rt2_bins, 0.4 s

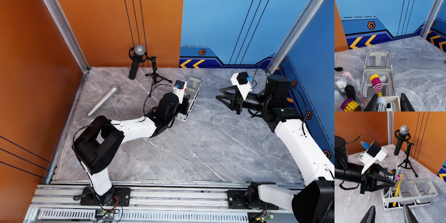R 335 -155 292, 48 83 -28, 87 -50 0, 34. L 411 -29 180, 82 -51 -28, -49 -86 12, 26. Camera -98 44 849, 53 1 -85, 2 -100 0

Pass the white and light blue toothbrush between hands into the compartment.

0 128 128 128 128 128 128 161 128 128 129 127 127 128 179
